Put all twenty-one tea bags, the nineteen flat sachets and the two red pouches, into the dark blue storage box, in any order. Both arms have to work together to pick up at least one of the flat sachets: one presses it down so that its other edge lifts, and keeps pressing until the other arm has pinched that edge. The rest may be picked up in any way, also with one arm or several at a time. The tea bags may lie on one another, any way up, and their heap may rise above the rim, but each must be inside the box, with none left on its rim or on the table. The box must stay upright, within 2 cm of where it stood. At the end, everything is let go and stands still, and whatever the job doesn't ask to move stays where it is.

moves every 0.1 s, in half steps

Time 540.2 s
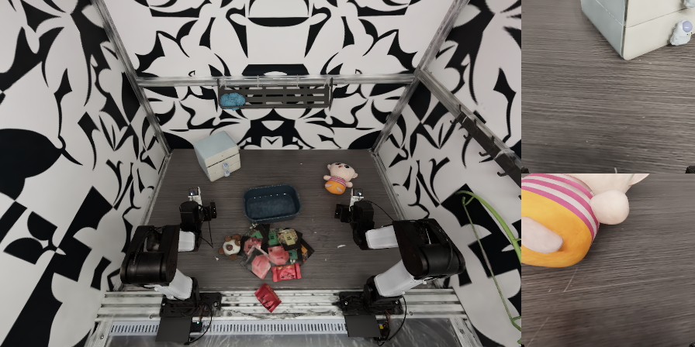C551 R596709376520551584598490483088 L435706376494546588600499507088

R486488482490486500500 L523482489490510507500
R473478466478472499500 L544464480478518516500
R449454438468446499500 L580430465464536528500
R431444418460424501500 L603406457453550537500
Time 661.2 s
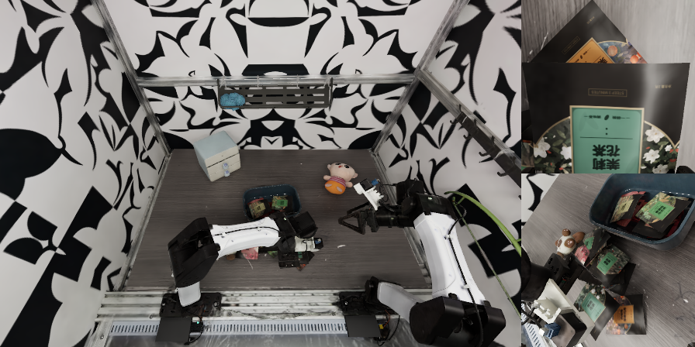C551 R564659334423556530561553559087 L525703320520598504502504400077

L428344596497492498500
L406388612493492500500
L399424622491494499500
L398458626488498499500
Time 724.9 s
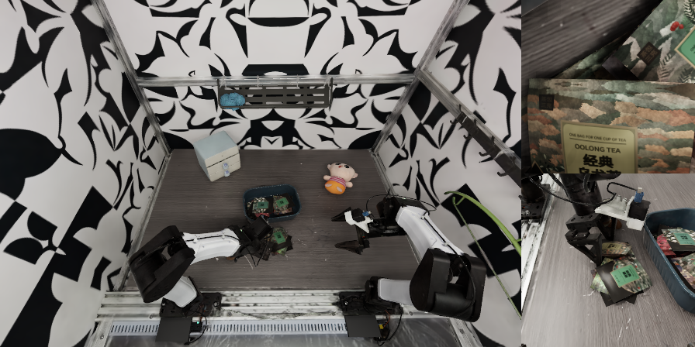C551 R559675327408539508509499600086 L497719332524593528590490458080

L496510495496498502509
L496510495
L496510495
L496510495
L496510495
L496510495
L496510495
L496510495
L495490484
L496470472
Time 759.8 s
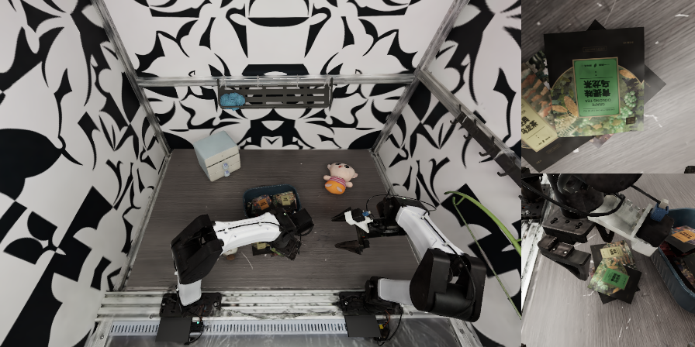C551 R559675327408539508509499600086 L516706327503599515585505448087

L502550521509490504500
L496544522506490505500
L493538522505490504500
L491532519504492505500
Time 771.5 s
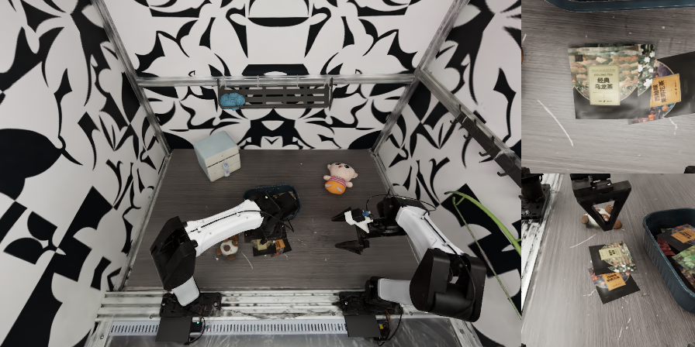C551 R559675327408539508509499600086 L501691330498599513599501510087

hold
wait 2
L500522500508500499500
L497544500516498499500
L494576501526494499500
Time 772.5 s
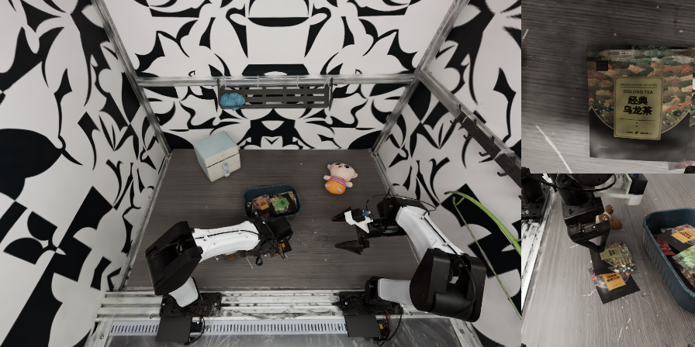C551 R559675327408539508509499600086 L495710327493596527599504514087

L533524522521496485500
L531516515513500489500
L524518508508500493500
L516518505
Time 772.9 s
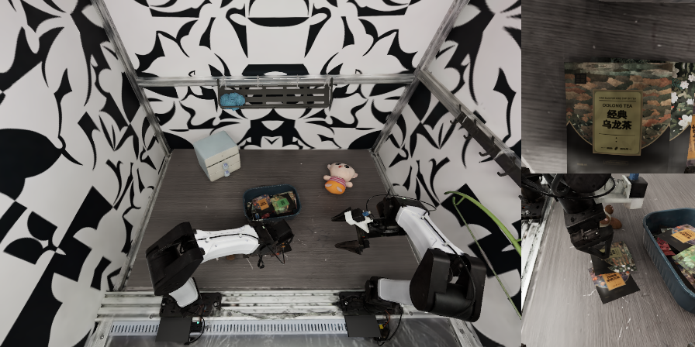C551 R559675327408539508509499600087 L498711329498595533599497515087

L510518503
L508516503
L504516501
L503516500
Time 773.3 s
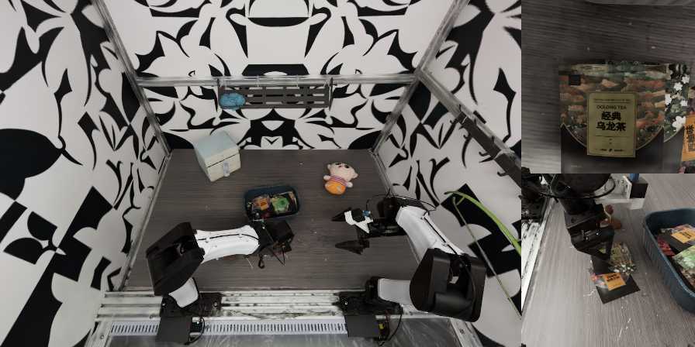C551 R559675327408539508509499600087 L499711329499594533599496515087

L503518500
L503514500
L503508500
hold
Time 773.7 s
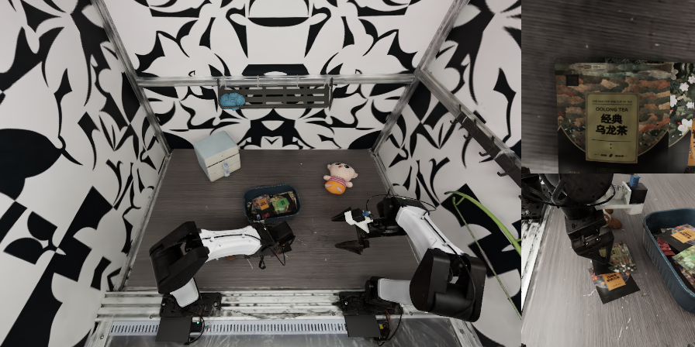C551 R559675327408539508509499600087 L499713329497594533599498515087

hold
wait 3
L501506498
L503510500
L503516500
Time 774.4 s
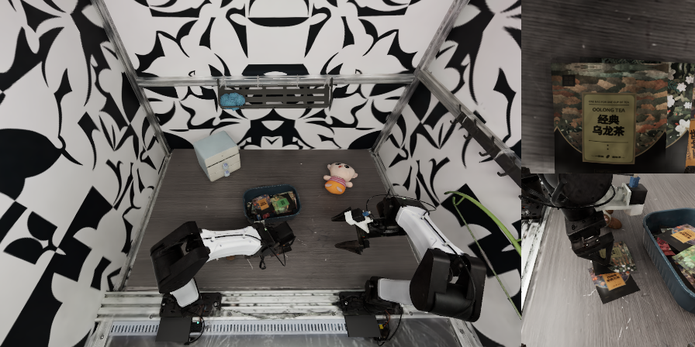C551 R559675327408539508509499600087 L500714329498594533599497514087

L501518498
L501518498
L503518500
L502516501
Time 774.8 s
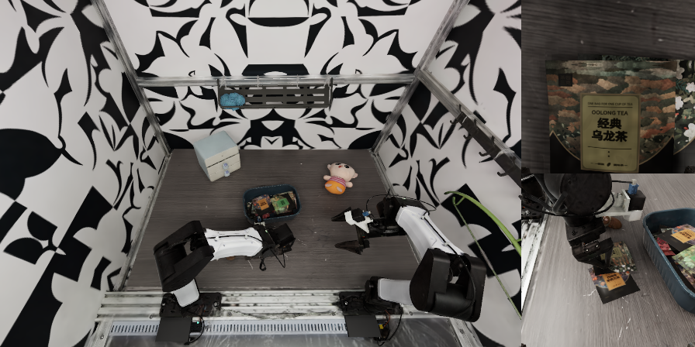C551 R559675327408539508509499600087 L500717329497594533599498514087

L502514501
L502512501
L502512501
L498512499
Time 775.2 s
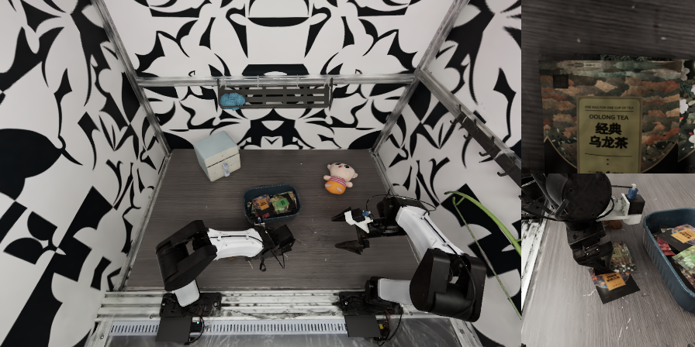C551 R559675327408539508509499600087 L500719329498594533599497514087

L497514498
L495514496
L492518494
L491516491
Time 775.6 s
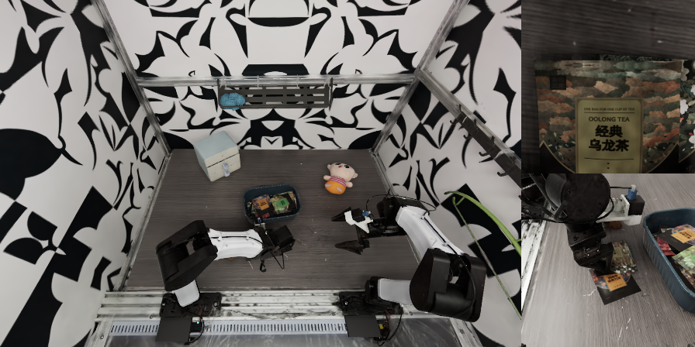C551 R559675327408539508509499600087 L500719330499594535599496515087

L490516490
L490516490495502504495
L490516490495502504495
L487514491495502504495
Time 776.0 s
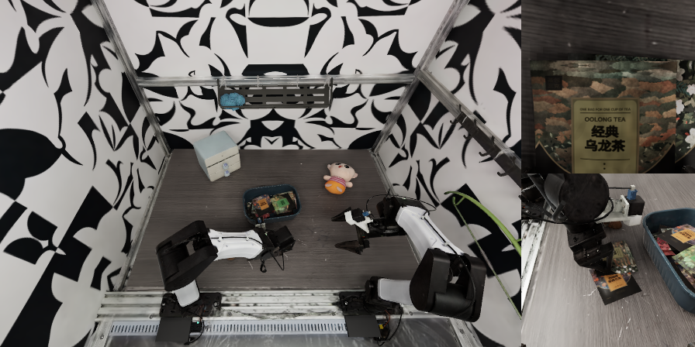C551 R559675327408539508509499600087 L501719330500593536599495515083

L485514489494502505495
L484514488494502505495
L481514489492502507495
L481514489492502507495
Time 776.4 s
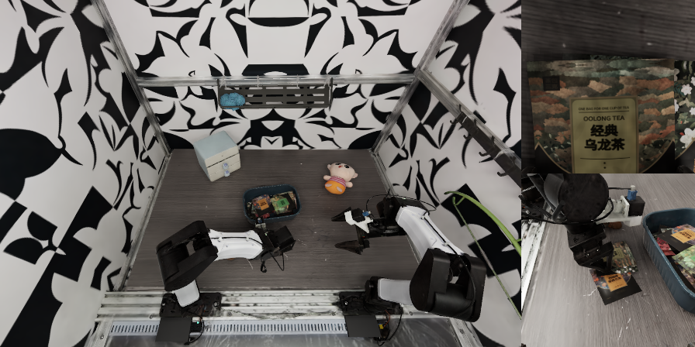C551 R559675327408539508509499600087 L502719330501593537599493514077

L479514487492500507495
L481514486491502509495
L481514486491502509495
L481514486491502509509
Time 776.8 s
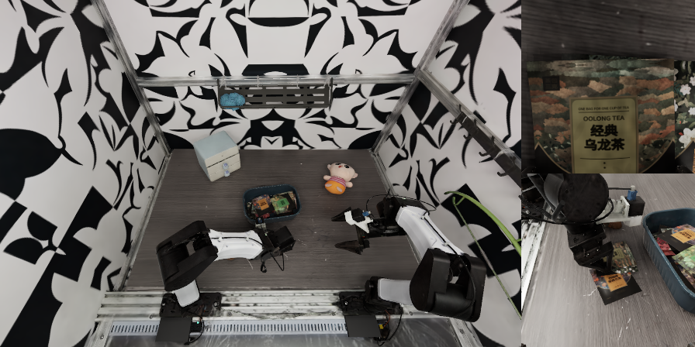C551 R559675327408539508509499600087 L502719330501593537599493514076

L479514487491502509500
L479514487491502509500
L481514486491502509500
L481514486491502509500
L481514486491502509500
L481514486491502509500
L481514486491502509500
L481514486491502509500
L484484488491502509500
L485454489491502509500
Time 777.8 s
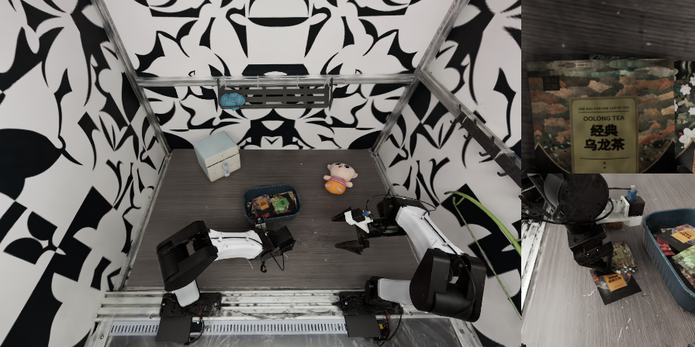C551 R559675327408539508509499600087 L501719330500593536599495514076

L490416493491502509500
L501384498495502504500
L513350517
L507338528
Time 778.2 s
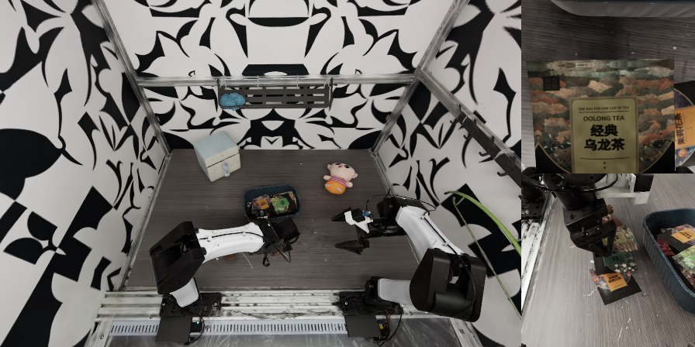C551 R559675327408539508509499600087 L503704331498594535599497514076

L498340558496502502500
L486346584494500505500
L485394623491502509500
L487448644489506512500
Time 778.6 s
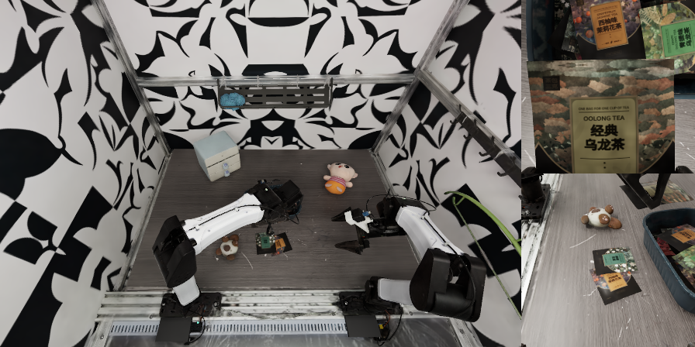C551 R559675327408539508509499600087 L504681349498593537598495519076

L487512629488508513500
L494542610489512509500
L504560560493514502500
L514564535498512496500
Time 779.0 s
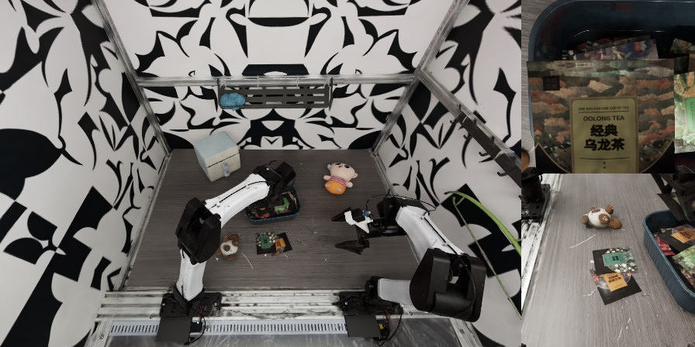C551 R559675327408539508509499600087 L501690364490595531598505519076

L518554516501510491500
L518548513501506491500
L519526514503506490500
L518510516504504491500
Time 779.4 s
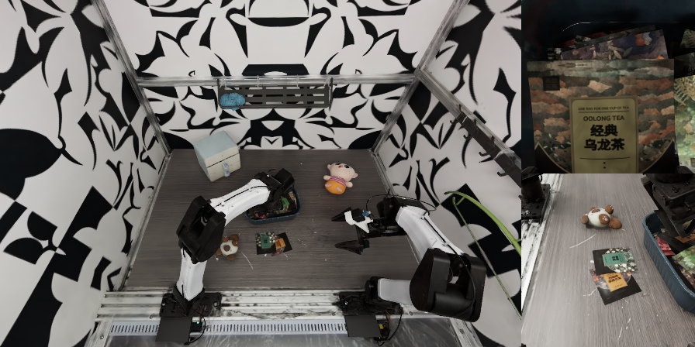C551 R559675327408539508509499600087 L501698364490595530598505517076

L516498512504504491500
L513496509503504492500
L510496507500504493500
L510494507499504494500
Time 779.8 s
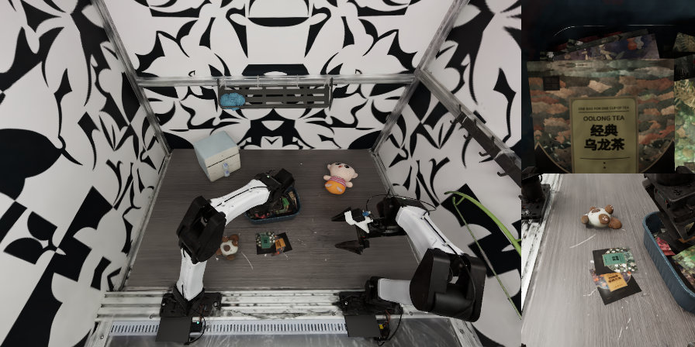C551 R559675327408539508509499600087 L502698365492595531599503516076

L508494506
L505494506
L504492508
L502492507
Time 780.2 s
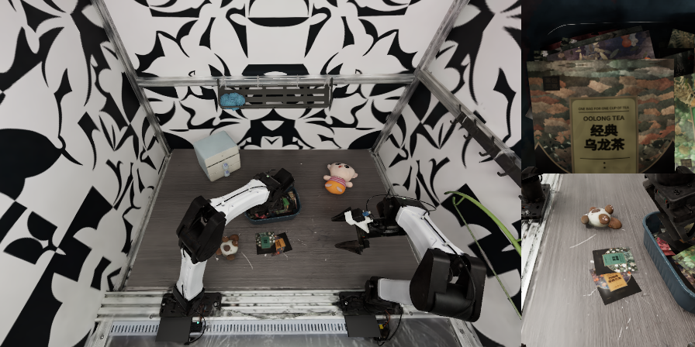C551 R559675327408539508509499600087 L503698365494595531599502514076

L502492507
L502496504
hold
hold
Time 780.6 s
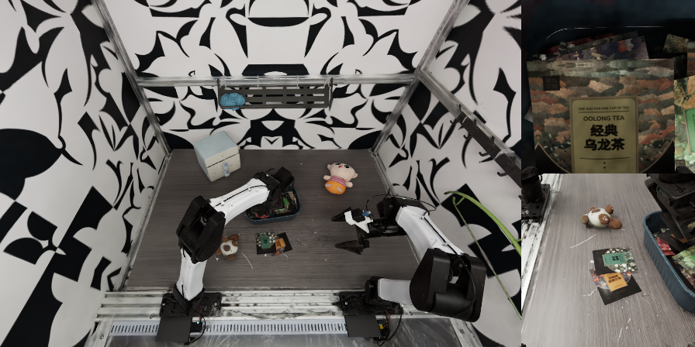C551 R559675327408539508509499600087 L503698366494595531599501514076

hold
L500500500502500501514
L500500500502500501512
L500500500500500500507
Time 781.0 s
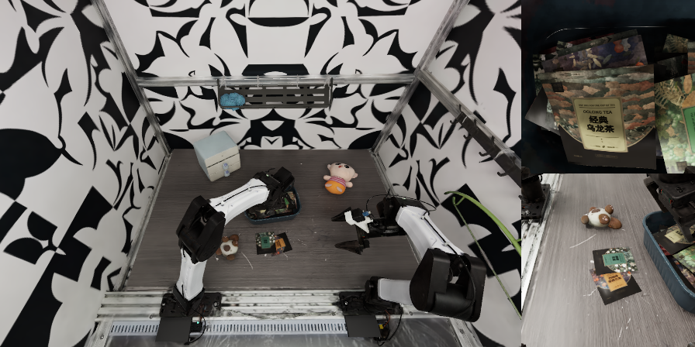C551 R559675327408539508509499600087 L503698366494595531599501514087

hold
hold
hold
L500470500
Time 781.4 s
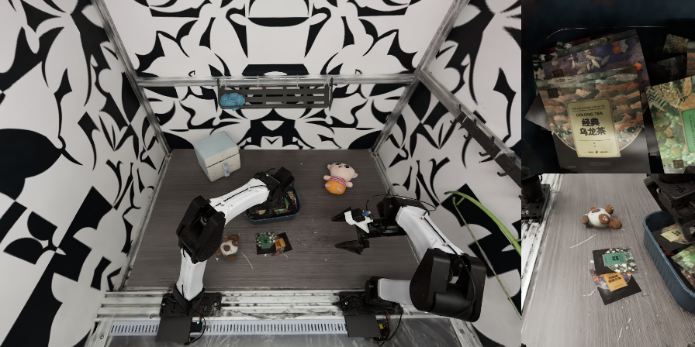C551 R559675327408539508509499600087 L503697366495595531599501514087

L500438497
L503436445493504500500
L500454388480510500500
L493488334469514502500
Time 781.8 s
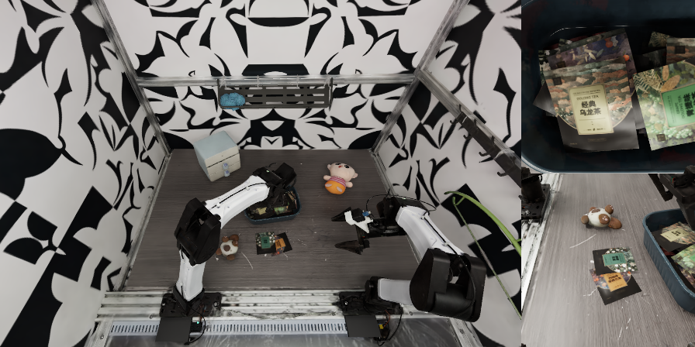C551 R559675327408539508509499600087 L504690364496595531599500513087

L500502307466516500500
L498508333470512498500
L497510369474506498500
L493504421482498497500
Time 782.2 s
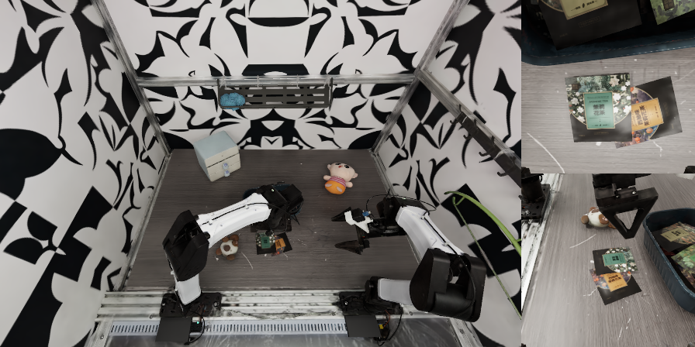C551 R559675327408539508509499600087 L506691339498598518600501502087

L490500453490496497500
L487496473494494498500
L489494477496496499500
L488494479
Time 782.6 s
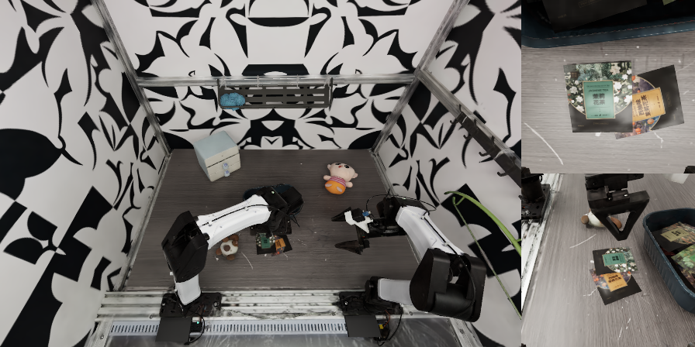C551 R559675327408539508509499600087 L506692336499599515600501503087

L488494479
L490494480
L495496486
L498500493
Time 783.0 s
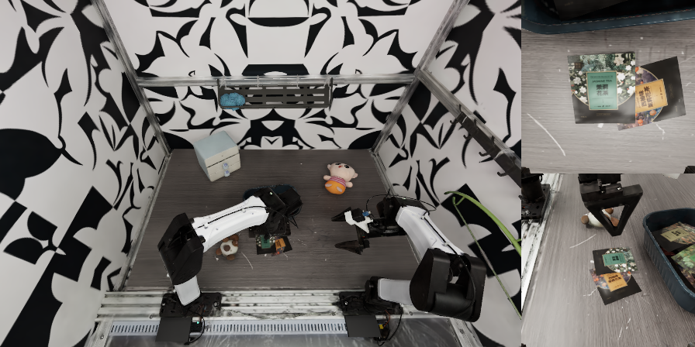C551 R559675327408539508509499600087 L505691334499599514600500504087

L497502498
hold
hold
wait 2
L496524505513498499500
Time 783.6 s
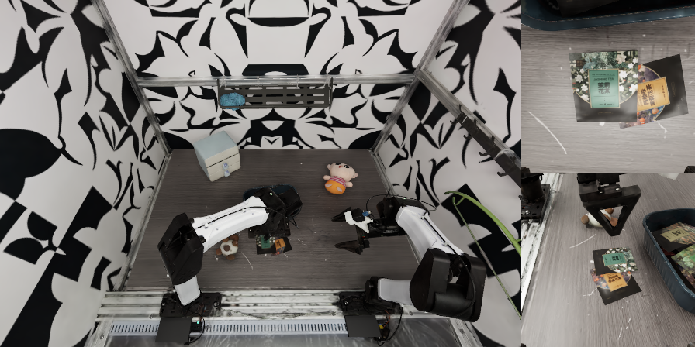C551 R559675327408539508509499600087 L505691333499599513600501504087

L494546508524496500500
L493574517543492499500
L502584534559490494500
L511572545561488490500
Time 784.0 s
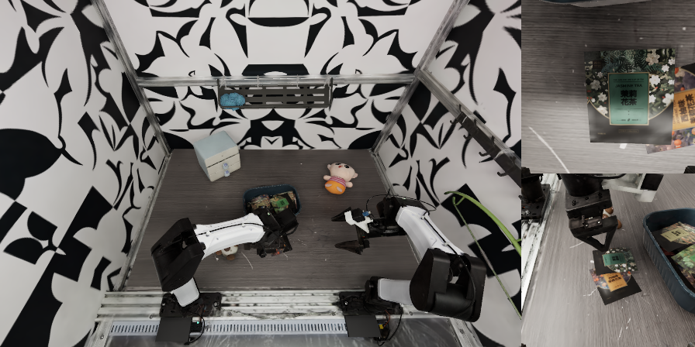C551 R559675327408539508509499600087 L500703329494597522600505505087

L521552553559488486500
L533522554546490484500
L533512544533494485500
L528508533523496489500
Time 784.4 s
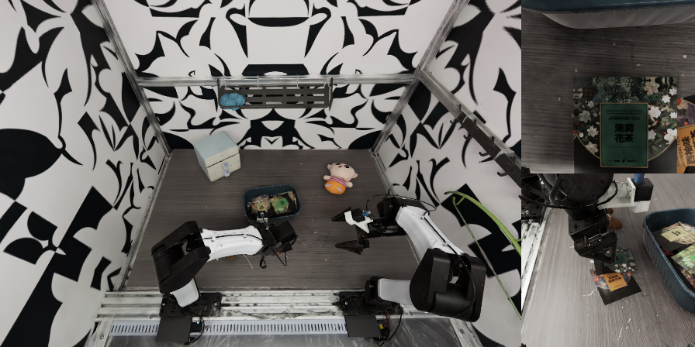C551 R559675327408539508509499600087 L501712333497591541600499508087

L519514521516498495500
L514512515511500498500
L508512513509500501500
L505510514508498503500
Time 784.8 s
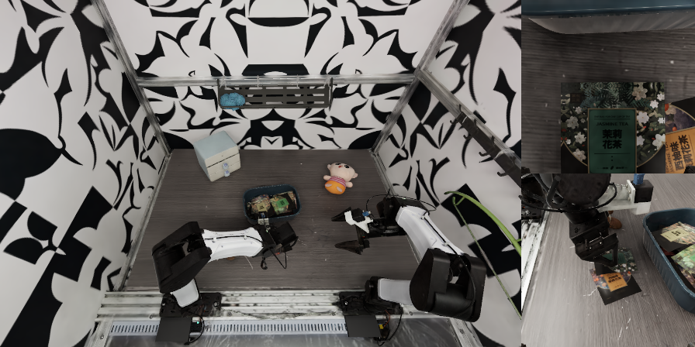C551 R559675327408539508509499600087 L502712334500590543600497508087

L503508512508498503500
L502508511506498505500
L502508511506498505500
L500506510505498504500
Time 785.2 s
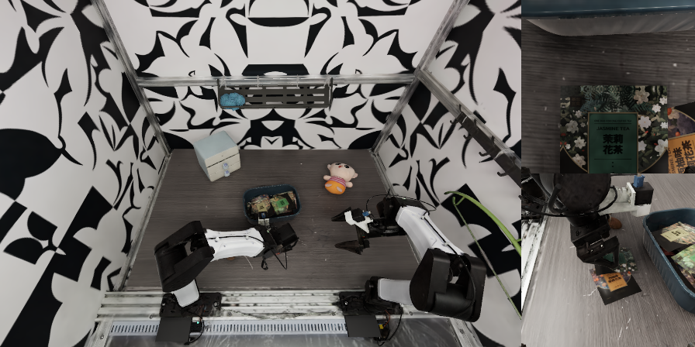C551 R559675327408539508509499600087 L502714334498589545600498509087

L501502508
L504496505
L502496504
hold
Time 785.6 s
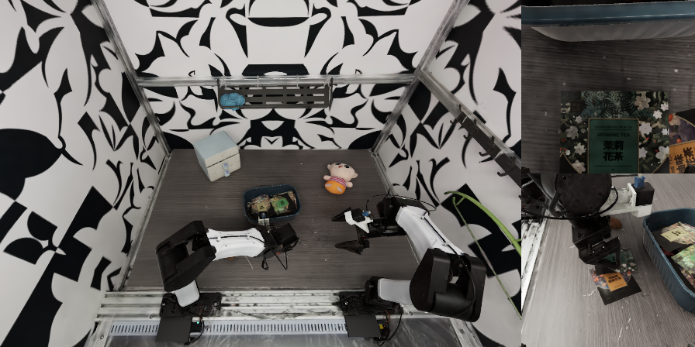C551 R559675327408539508509499600087 L502714335497589546600499509087

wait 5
L504498501
L504498501
L504498501
hold
hold
hold
hold
L502506501
L503512502
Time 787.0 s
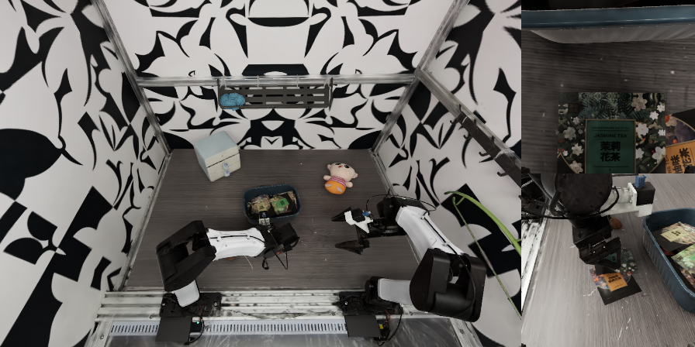C551 R559675327408539508509499600087 L503714335497589546600498509087

L503516502
L503518502
L502518501
L498520499
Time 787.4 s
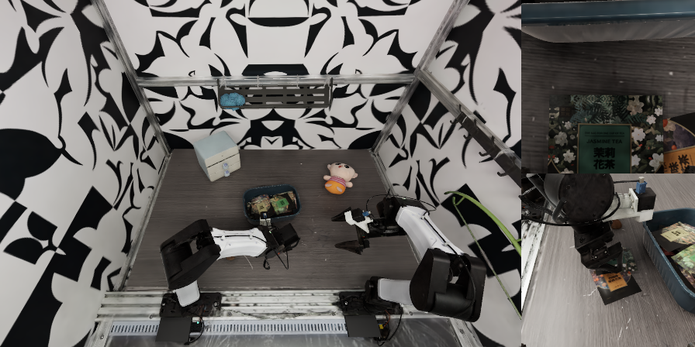C551 R559675327408539508509499600087 L504716336498589546600498509087

L495522496
L494522495
L489524495
L486526492
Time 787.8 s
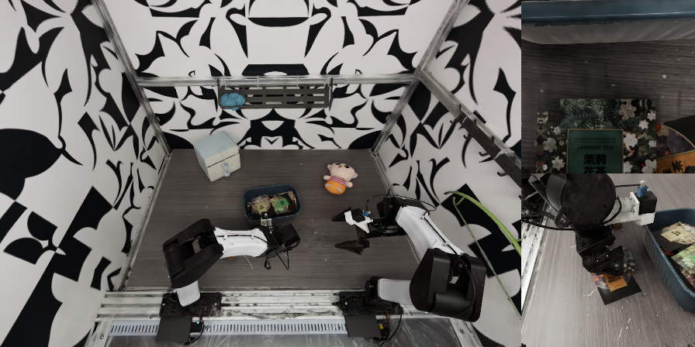C551 R559675327408539508509499600087 L505717336499588547600496509087

L483528490
L481528489
L481528489
L482526487
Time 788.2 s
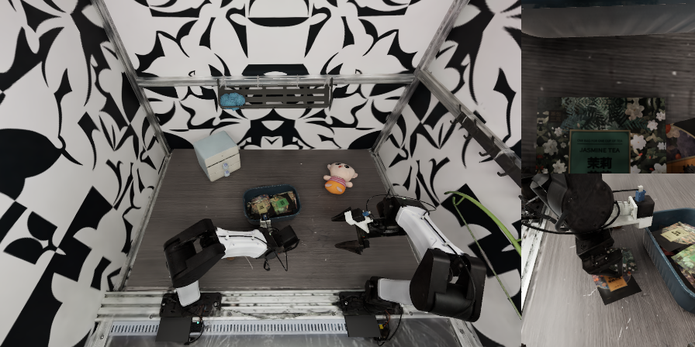C551 R559675327408539508509499600087 L504719336499588547600497509087

L484522488
L485518489
L485516489498502503495
L484516488496502505495
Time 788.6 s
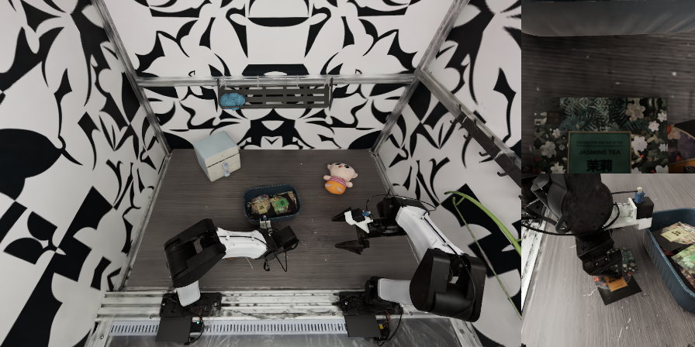C551 R559675327408539508509499600087 L505720336500588548599495509084

L485514489496502505495
L484514488495502506495
L484514488494502505495
L482514487494502505495
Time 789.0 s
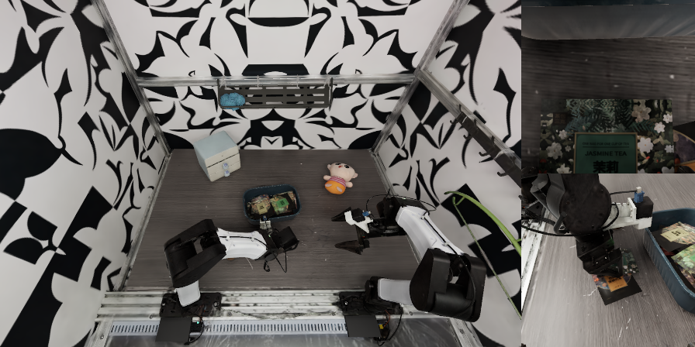C551 R559675327408539508509499600087 L505720337500587549599495509078

L483514485494502505495
L483514485494502505495
L485514487492502507495
L485514487491502506509
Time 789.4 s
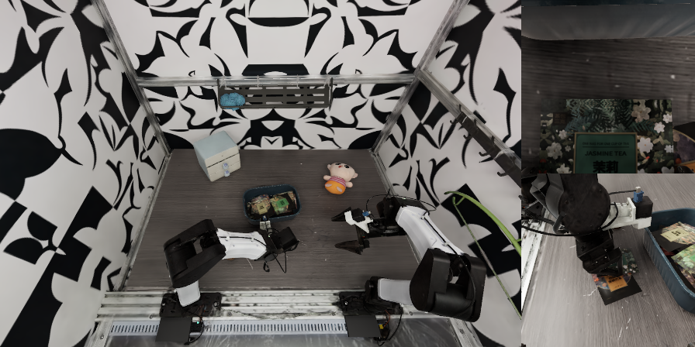C551 R559675327408539508509499600087 L505720337500587550599495509077

L485514487491502506500
L485514487491502506500
L485514487491502506500
L485514487491502506500
L486514485491502506500
L486514485491502506500
L486514485491502506500
L488486486491502506500
L489456485491502506500
L492420487491502506500
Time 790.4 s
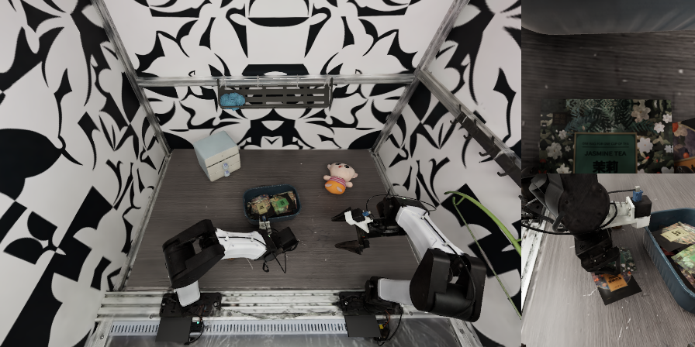C551 R559675327408539508509499600087 L503719335497588547600498509077

L504386495
L521354518501500496500
L524342532501498496500
L527348564496496499500
